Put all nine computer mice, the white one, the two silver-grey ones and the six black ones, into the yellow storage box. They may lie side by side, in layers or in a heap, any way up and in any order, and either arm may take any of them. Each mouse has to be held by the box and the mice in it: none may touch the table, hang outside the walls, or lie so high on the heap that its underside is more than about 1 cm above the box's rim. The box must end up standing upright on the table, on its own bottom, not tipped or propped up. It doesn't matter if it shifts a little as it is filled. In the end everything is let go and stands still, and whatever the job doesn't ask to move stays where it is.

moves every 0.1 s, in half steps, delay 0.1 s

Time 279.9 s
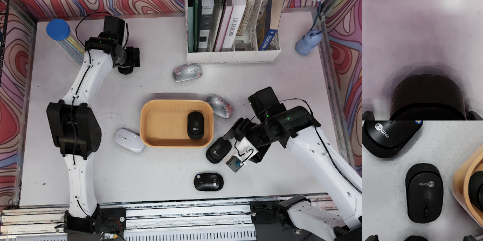C577 R540686271461591487431480569072 L446710357497594535600502504083

L509504503502506496500
L511504502502506496460
L510504501501506494460
L509506499501506497460
L506506498499504498460
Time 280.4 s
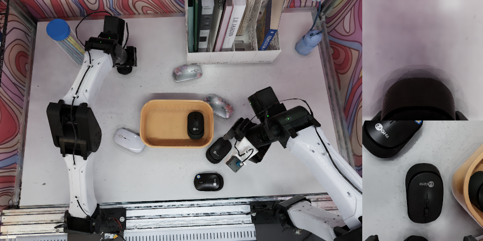C577 R540686271461591487431480569072 L447710357498593536600501503060

L506504498499504498460
L505504497499502498460
L505504497
L504506495
L504506495
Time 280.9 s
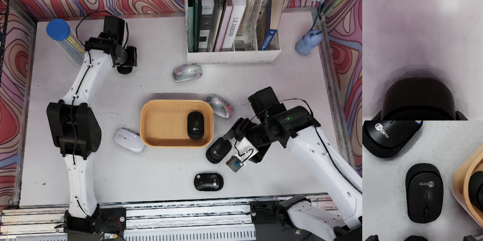C577 R540686271461591487431480569072 L447710358498593536600501502060

L504506495
L505504497
L504504495
L504504495
L504504495
L502504496
L502504496
L504488499
L504472502501502497490
L504444499
L504420499
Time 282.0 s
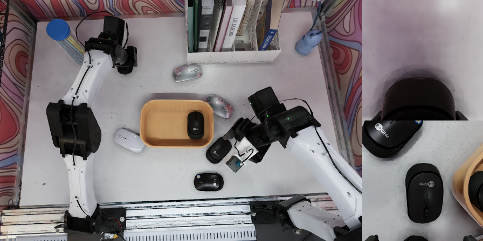C577 R540686271461591487431480569072 L448709357500594535600500501060

L509400484
L517394467502500503490
L523400441502500506490
L531392431504500507490
L532398440509500506490
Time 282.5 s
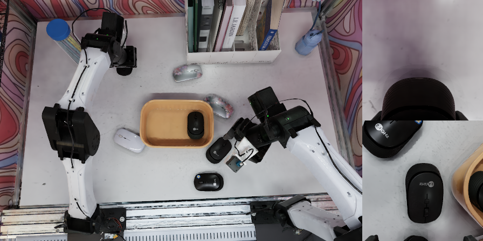C577 R540686271461591487431480569072 L451701349501595530600500499060

L529402447512498507490
L524416443513496508490
L521424441513494508490
L527424439513494508490
L530418444517494508490
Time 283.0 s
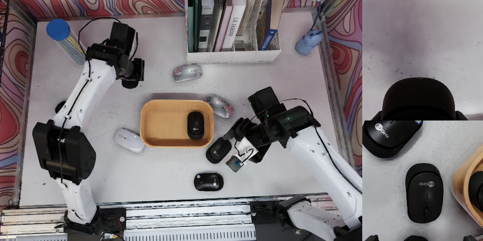C577 R540686271461591487431480569072 L458694334500596528600502495060

L531420441517492508490
L517430465516492506490
L516434463516492506490
L518440455514492507490
L521442433514492510490
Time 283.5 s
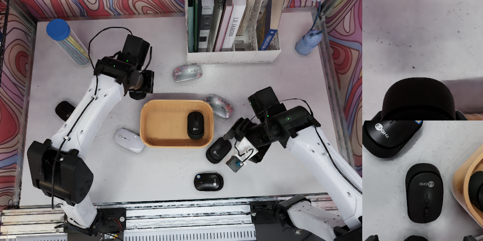C577 R540686271461591487431480569072 L465689323498596529600504494060

L518440455514492507490
L518438452516492506490
L516442448514490507490
L516446434513490508490
L526444427513492508490
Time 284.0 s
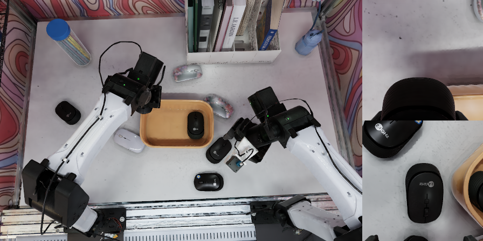C577 R540686271461591487431480569072 L472685310495595530599507492060

L525446426513492508490
L515450432511490509490
L512454432511488509490
L511458433511488512490
L503460447511488509490
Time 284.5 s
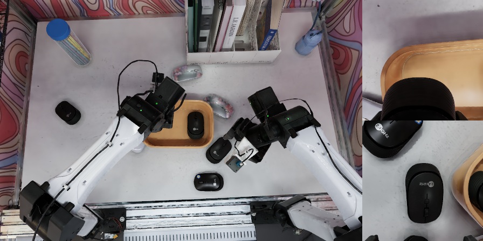C577 R540686271461591487431480569072 L481683294493595531599510490060

L501462454511488509490
L495464460511488509490
L492464467513488508490
L493468468513488508490
L491472475512488507490
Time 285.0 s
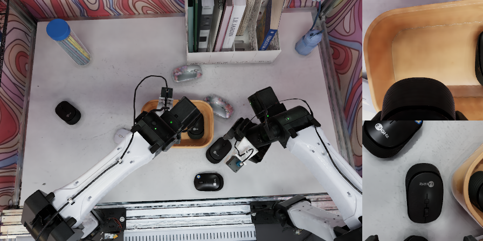C577 R540686271461591487431480569072 L485683285489595530599514491060

L487472484512488507490
L483474497513490506490
L481478508513492506490
L482480512513492506490
L484478516512494504490
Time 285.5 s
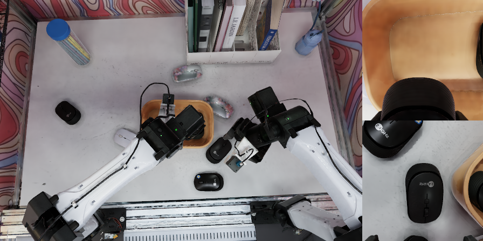C577 R540686271461591487431480569072 L485685282487595529599516493060

L488480518514494503490
L489484519514494503490
L489484519514494503490
L488480518514494503490
L488478518512494504490
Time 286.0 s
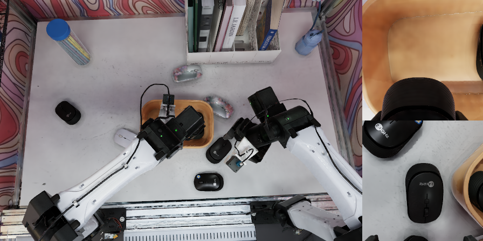C577 R540686271461591487431480569072 L486686283488595530599514494060

L487476516512494504490
L486476514512494504490
L486476514511494505490
L487476513511496505490
L489478509508496502490
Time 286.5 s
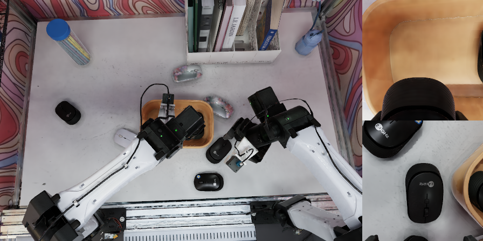C577 R540686271461591487431480569072 L485685284486594532599516495060

L496480508507498500490
L499482506
L502484503
L503490501
L502496499
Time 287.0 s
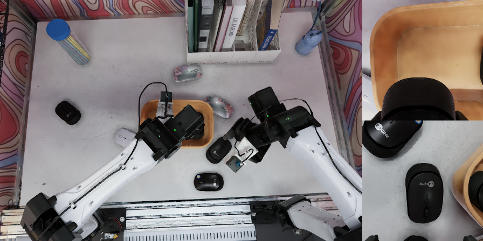C577 R540686271461591487431480569072 L484683285486592536599517497060

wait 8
R494512494 L493518504497498499490
R489524488497498499500 L485534510
R479546483 L479562519495496496490
R474562479 L477586523494498494490
R478556486 L489574519496502493490
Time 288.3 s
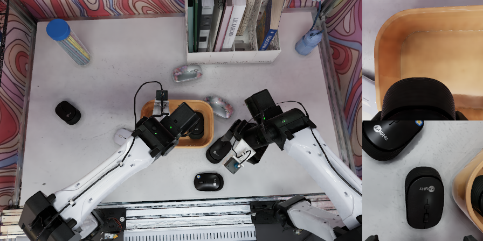C577 R537690269461591486429480568072 L480688288484593534599516501060

R477558494499502498500 L498578523496504491490
R474562501 L506586527498506489490
R480554499 L506580520496506493490
R482552502 L507584517496506493490
R484548508504504499500 L513578516497508492490
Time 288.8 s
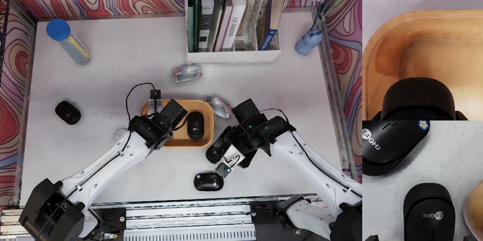C577 R533700268461591485429481567072 L478699292488593534599512502060

R484546506 L511572512497506492490
R489544502 L508566509497506495490
R492530506 L511550505498506497490
R493522504502504499500 L508540502498506497490
R499520496496502493500 L505534497496506498490
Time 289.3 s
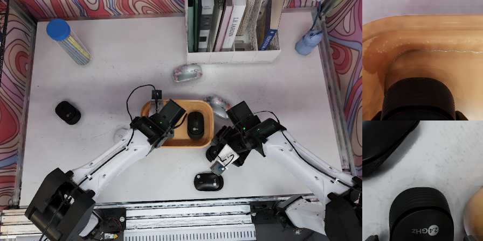C577 R531705270461591487429479568072 L479705295492593537600508502060

R505522489491502489500 L503534493493506500490
R509526482483502482500 L499534491492506503490
R514524478477502477500 L499532491492504503490
R516516477477502477500 L498528489492504503514
R519514475479502476500 L497518492496502501508
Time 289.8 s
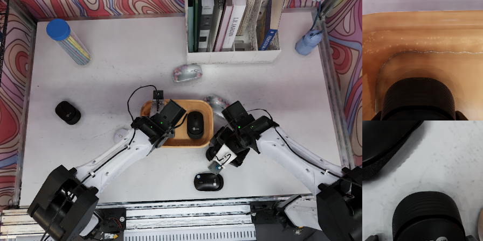C577 R532708268468593480428490569072 L479708294492593535600508500060

R518510476483502482500 L505482497501500497507
R514508478488500486500 L507454496505498497500
R514508481491500489500 L508424490506498498500
R512506485492500491500 L508396487508498497500
R508506487493500493460 L510376486508496497500
